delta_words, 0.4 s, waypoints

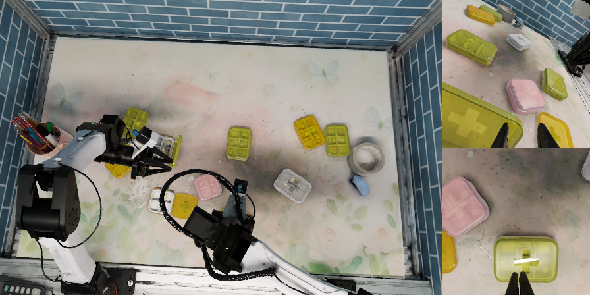R 30 848 15, 8 94 33, 97 -1 -22, 2. L -150 870 156, 96 21 -17, -5 -48 -88, 26. Camera 948, 0 97 23, 100 0 0

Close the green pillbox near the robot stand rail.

L left 20 up 6 away 2 tipaway 0 open 1
